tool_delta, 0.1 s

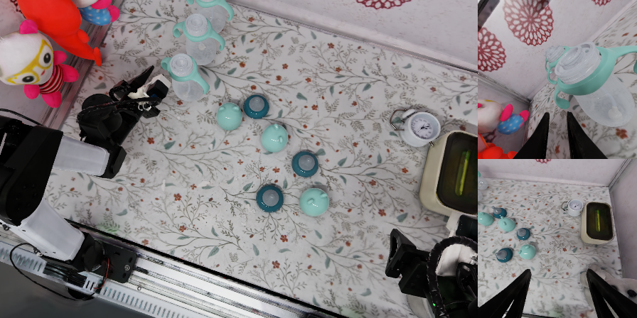R 313 533 -19, 14 73 67, 98 0 -21, 82. L -193 662 361, 42 17 89, 63 66 -42, 27. Camera 762, 1 97 23, 100 -1 0

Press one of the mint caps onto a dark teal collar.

R507455524509487494501 L505492463500495494501
